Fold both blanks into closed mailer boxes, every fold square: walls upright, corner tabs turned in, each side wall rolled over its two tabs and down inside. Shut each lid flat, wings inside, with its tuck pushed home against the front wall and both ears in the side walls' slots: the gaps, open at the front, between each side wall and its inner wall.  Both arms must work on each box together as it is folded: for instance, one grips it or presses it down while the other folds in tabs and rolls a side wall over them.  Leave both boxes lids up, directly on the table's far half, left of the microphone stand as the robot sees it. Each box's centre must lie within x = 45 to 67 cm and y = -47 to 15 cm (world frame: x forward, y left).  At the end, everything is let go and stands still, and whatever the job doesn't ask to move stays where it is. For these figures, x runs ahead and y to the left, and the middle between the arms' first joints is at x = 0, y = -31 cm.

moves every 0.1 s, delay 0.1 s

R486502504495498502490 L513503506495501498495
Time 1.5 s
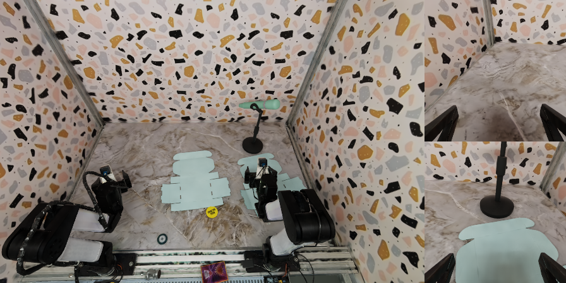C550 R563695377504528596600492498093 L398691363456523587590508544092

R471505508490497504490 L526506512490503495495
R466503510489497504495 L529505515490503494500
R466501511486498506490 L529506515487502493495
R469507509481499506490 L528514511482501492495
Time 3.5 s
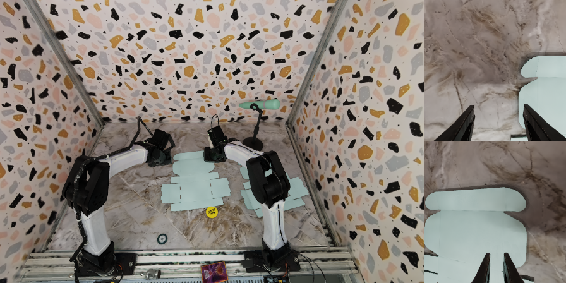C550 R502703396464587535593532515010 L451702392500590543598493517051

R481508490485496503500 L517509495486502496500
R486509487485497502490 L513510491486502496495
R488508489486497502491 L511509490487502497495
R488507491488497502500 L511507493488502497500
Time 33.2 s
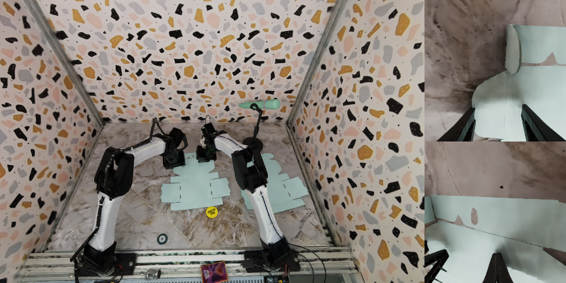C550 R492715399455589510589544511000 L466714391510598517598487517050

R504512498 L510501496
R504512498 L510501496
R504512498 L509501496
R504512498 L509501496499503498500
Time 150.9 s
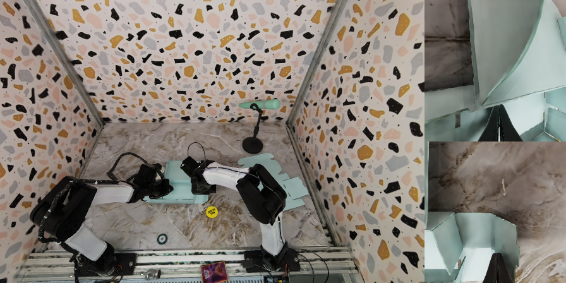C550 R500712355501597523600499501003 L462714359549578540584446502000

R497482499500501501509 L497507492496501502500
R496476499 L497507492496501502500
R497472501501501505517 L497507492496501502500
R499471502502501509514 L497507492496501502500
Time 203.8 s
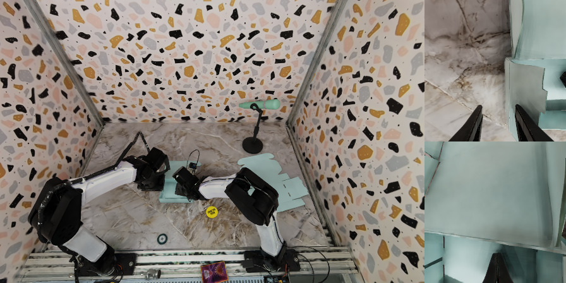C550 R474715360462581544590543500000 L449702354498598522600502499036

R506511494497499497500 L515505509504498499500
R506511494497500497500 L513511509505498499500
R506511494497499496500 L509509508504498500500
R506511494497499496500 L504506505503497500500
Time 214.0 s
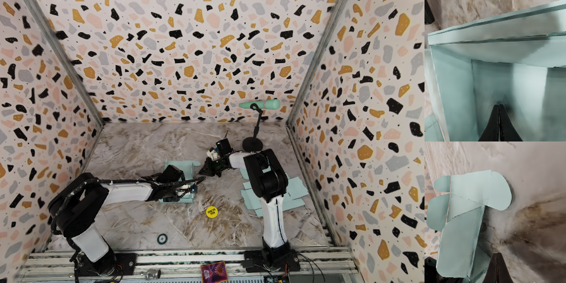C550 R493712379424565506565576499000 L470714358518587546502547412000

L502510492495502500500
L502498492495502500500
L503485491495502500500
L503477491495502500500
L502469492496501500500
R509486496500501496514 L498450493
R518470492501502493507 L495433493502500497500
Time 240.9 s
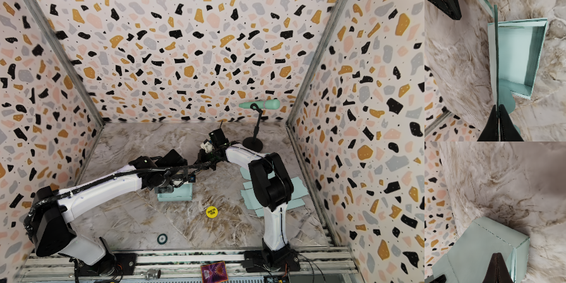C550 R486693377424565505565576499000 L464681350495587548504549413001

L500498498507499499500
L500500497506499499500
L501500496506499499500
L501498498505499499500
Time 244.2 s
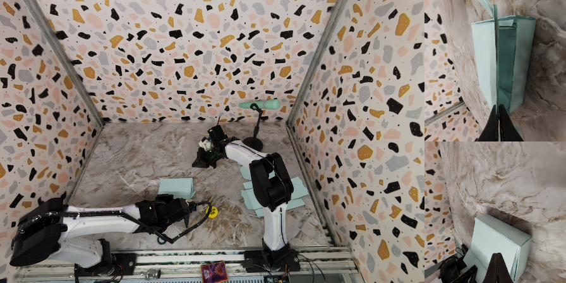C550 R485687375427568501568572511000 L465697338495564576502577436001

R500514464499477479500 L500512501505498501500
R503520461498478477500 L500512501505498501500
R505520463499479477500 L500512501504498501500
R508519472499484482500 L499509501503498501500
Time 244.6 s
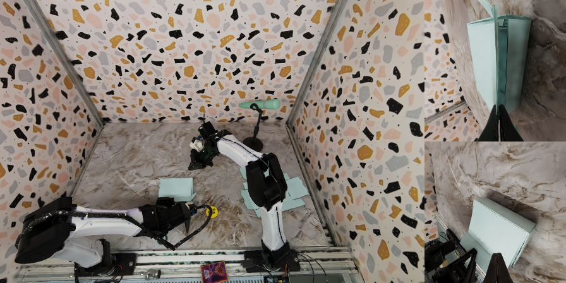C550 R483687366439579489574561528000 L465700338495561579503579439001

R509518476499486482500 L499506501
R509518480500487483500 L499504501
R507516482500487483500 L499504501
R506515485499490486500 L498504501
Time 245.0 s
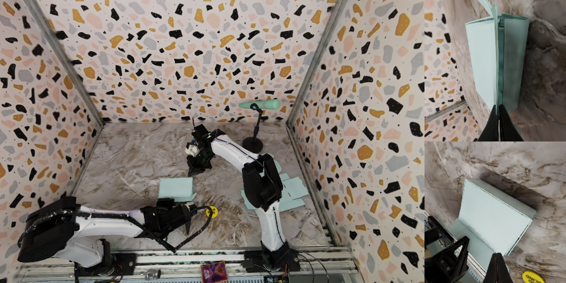C550 R484689360451585484576552539000 L465700338495560580504580440001

R506514485499491487500 L498504501
R507514487499492488500 L498504500
R506513487499491488500 L498502500
R504512487499491488500
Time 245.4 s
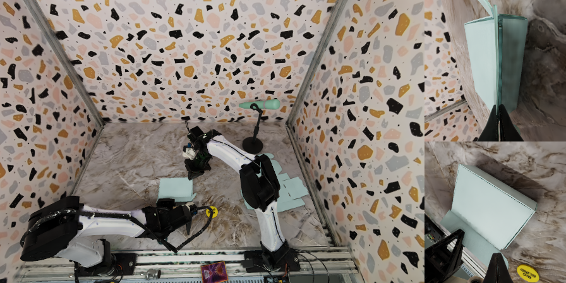C550 R484690357458589482577546545000 L465701338493559580503580441001

R504512486499491488500
R506513487499492488500
R507512490498494490500
R506511494498496492500
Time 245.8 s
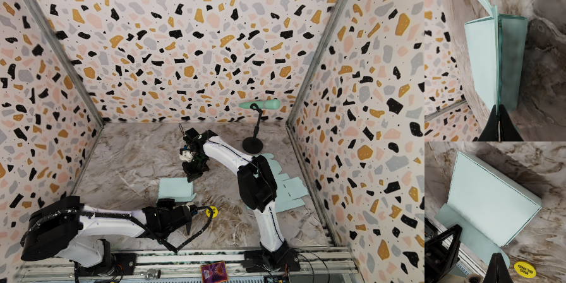C550 R484691355464591480576541550000 L465701338493559580503580441001

R506510496498497493500
R505510496498497493500
R505509496498498493500
R504508495498498495500
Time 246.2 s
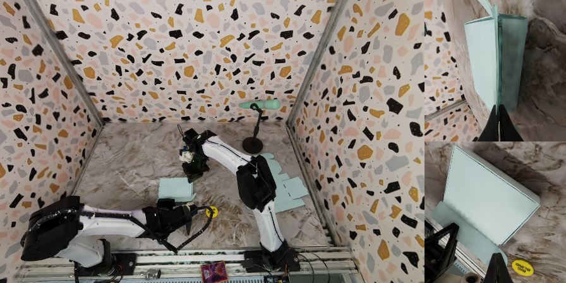C550 R484692355467592480576539551000 L465701338493559580503580441001

R503505495498499496500
R502502497
hold
hold
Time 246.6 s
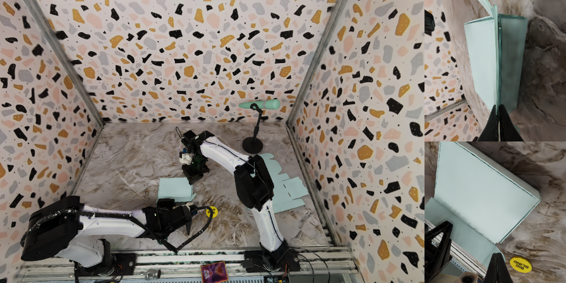C550 R485693353470593478577537552000 L465701338493559580503580441001

hold
hold
R500499486
R500499472
R502503473
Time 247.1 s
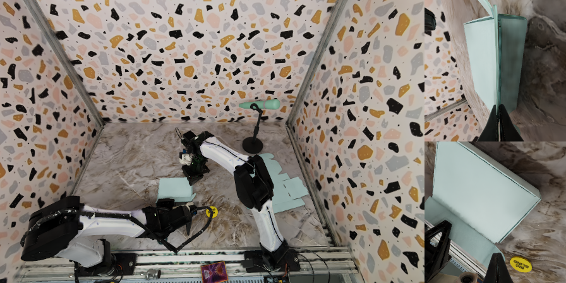C550 R486696350472593476577537552000 L465701338493559580503580441001

R502500485502501503500
R501495497505502505500
R503496499504503505500
R506495498503503504500
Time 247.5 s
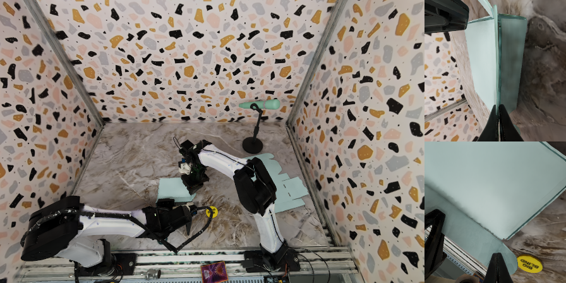C550 R486699344474593474577536553000 L465701338493559580503580441001

R508494500503503504500
R509493501503503504500
R511493502503503504500
R513494501501502507500
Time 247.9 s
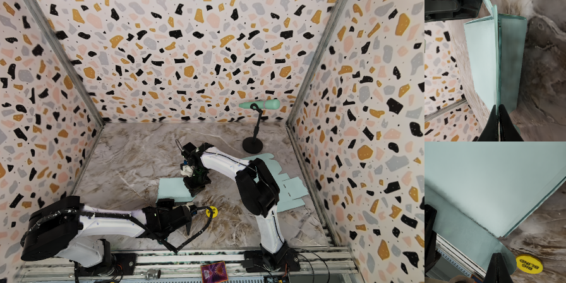C550 R488700343473593475577536552000 L465701338493559580503580441001

R513496499498502510500
R511502494495502514500
R506504492494501517500
R501502492495500517500
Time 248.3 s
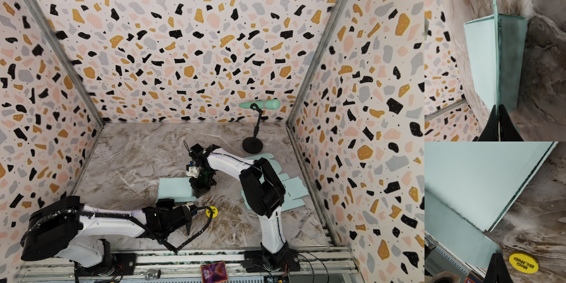C550 R494704341468590470576543548000 L465701338493559580503580441001

R495496496497500517500
R491491499498500516500
R492492498497500516500
R494494496496500515500
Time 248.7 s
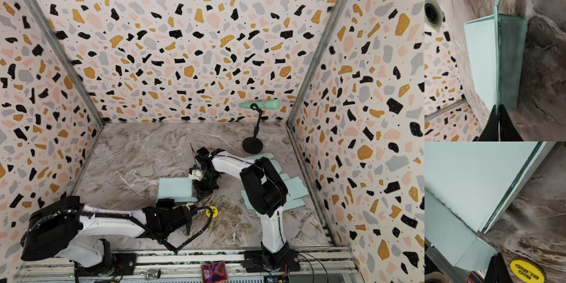C550 R493706340460585466572552546000 L465701338493559580503580441001

R493496494495501514500
R492497493496501513500
R491497493496501511500
R491496493497500510500
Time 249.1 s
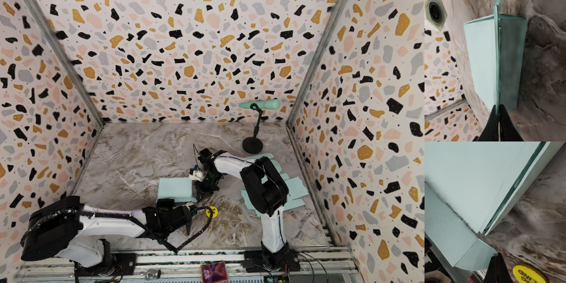C550 R493707339454581464568559544000 L465701338493559580503580441001

R490496494498500508500
R489496493498500508500
R490497493498501507500
R492497493497501506500
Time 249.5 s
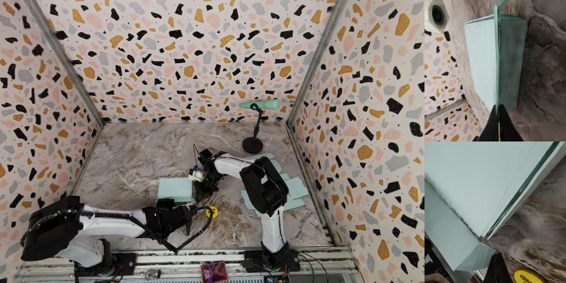C550 R491707339451580465566560545000 L465701338493559580503580441001

R495497493497501505500
R496496495497501504500
R497497495497501503500
R498497495497501503500
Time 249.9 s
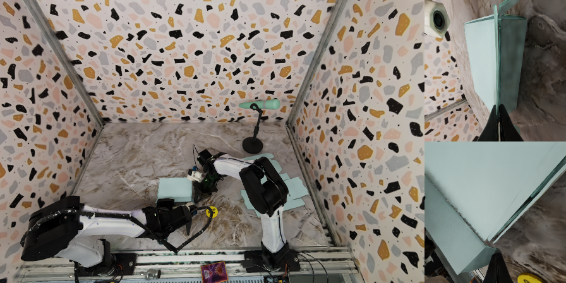C550 R490707339450579464565562544000 L465701338493559580503580441001

R498498495498501503500
R499498496
R499497499
R499495501
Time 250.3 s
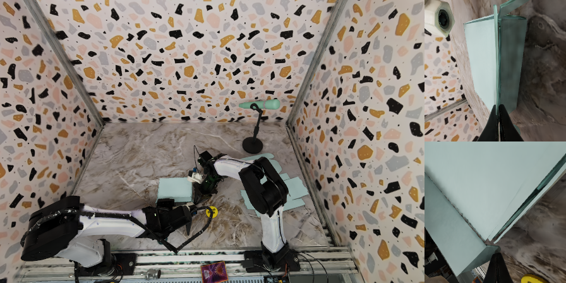C550 R490708337448577462564564542000 L465701338493559580503580441001

R499495502
R500496501
R500496501
R500497501
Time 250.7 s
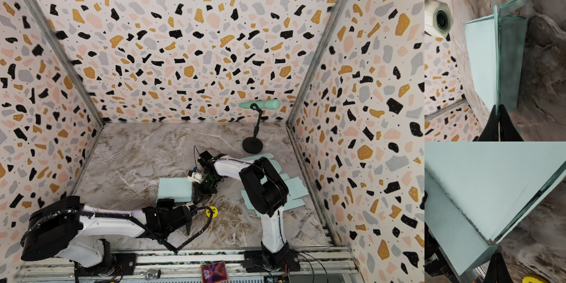C550 R490707337447576463564564542000 L465701338493559580503580441001

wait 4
R499501500
R498501500
R496502500
R495502499
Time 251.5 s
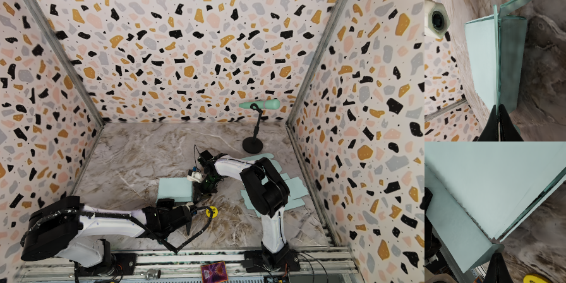C550 R490706337447576463564564542000 L465701338493559580503581441001

R496502500
R497502501
R498502501
R498502501
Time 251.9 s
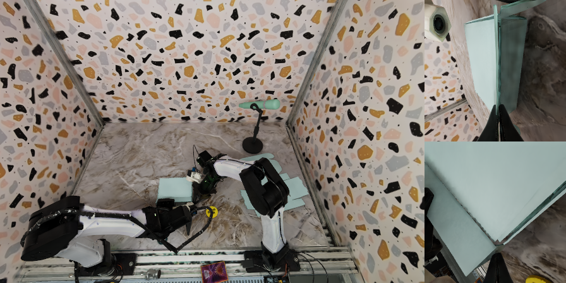C550 R489706337447576463564564542000 L465701338493559580503581441001

R498502501
R499502501
R499502501
R499502501
R500502501
R500501501
hold
R500501501
hold
R500502501
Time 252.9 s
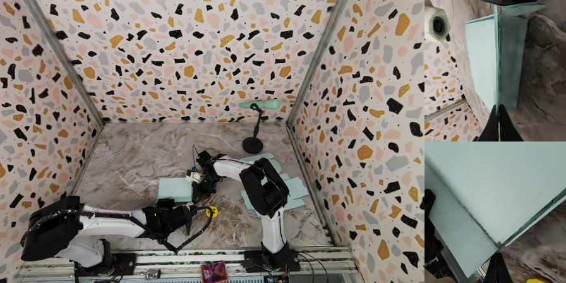C550 R488706337447576463563565543000 L465701338493559580503580441001

R501502500
R501502500
hold
hold
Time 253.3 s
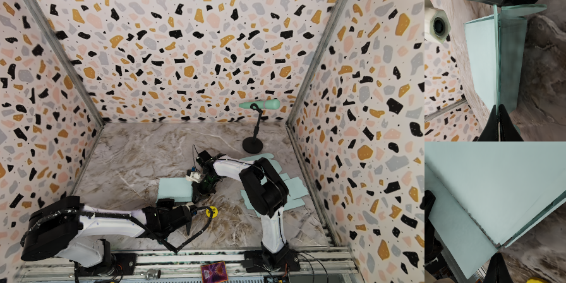C550 R488706337447576463563564543000 L465701338493559580503580441001

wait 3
R500501500
R498500500
hold
hold
R510494502
R521487505
R516471513501500498500
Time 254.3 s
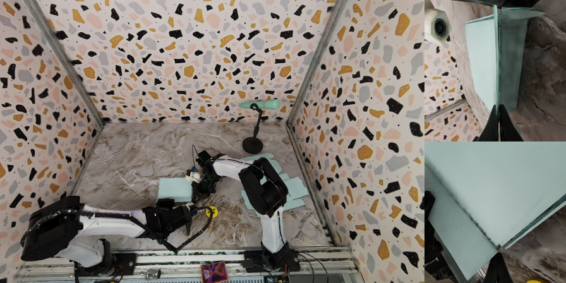C550 R489706337448576462564564542000 L465701338493559580503580441001

R508456521503500497500
R494460523509494499500
R489476517511488499500
R490497510511484497500
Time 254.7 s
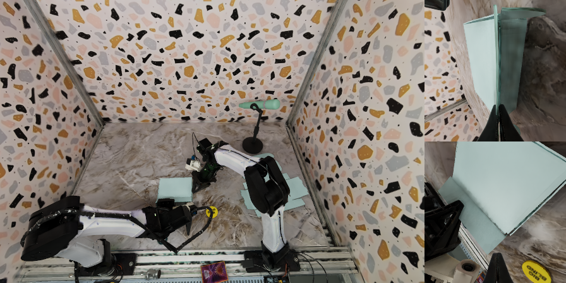C550 R487693347447579469562561550000 L465701338493559580503580441001

R489508508512482496500
R488507510515481497500
R488501513517481499500
R487497517519480500500
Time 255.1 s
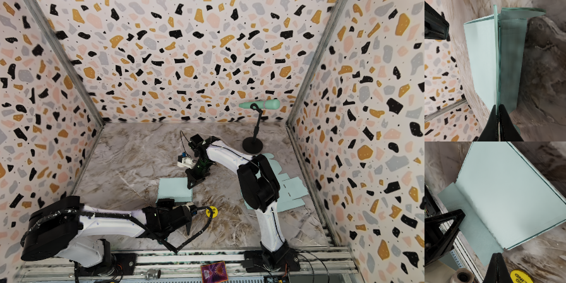C550 R482695351455584471553552567000 L465701338493559580503580441001

R487498518519480500500
R486500517518480500500
R486501516518480499500
R484504515518480499500
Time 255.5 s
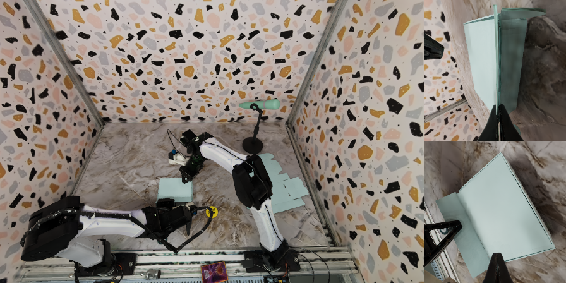C550 R476693357458588479538538584000 L465701338493559580503580441001

R482505514519480499500
R479509512519480499500
R475511513519480500500
R472512515520480501500
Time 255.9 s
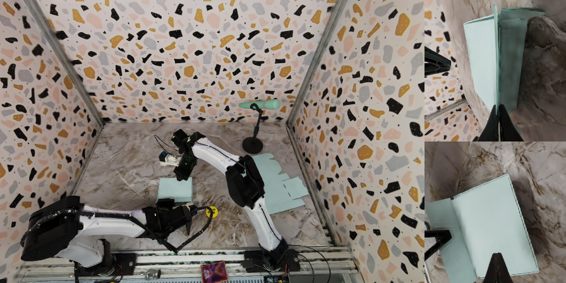C550 R470696359462591486520523595000 L465701338493559580503580441001

R470511517521480502500
R472509517521480502500
R473506517521481503500
R480503515517486502500
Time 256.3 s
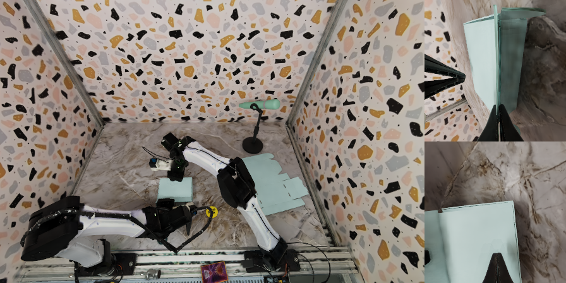C550 R461700362463593494500506600000 L465701338493559580503580441001

R490505511512491502500
R497507509507496502500
R500510507505498502500
R502509504503499501500
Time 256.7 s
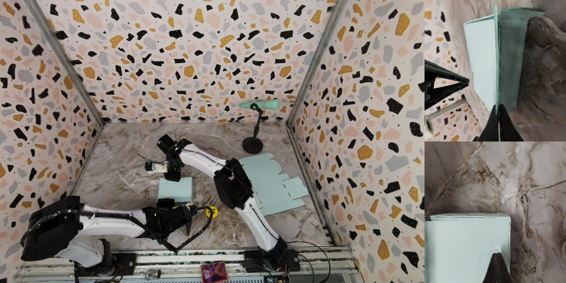C550 R459703363463593498493499600000 L465701338493559580503580441001

R500506504503499501500
R499504505504500502500
R499506504503500502500
R501508503
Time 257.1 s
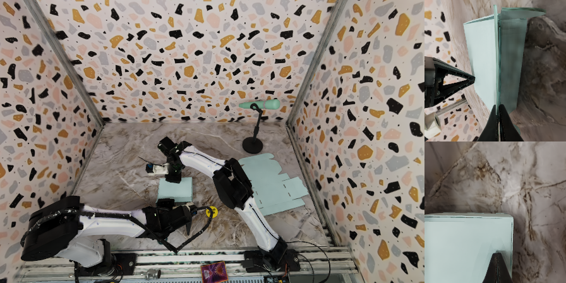C550 R459705363463593498492499600000 L465701338493559580503580441001

R501506503
R501506503
R501506503
R501506503
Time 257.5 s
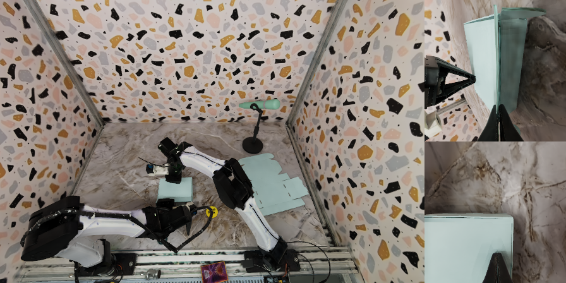C550 R459705363462593499492498600000 L465701338493559580504580441001

R501506503
R501506503
R501506503
R501506503
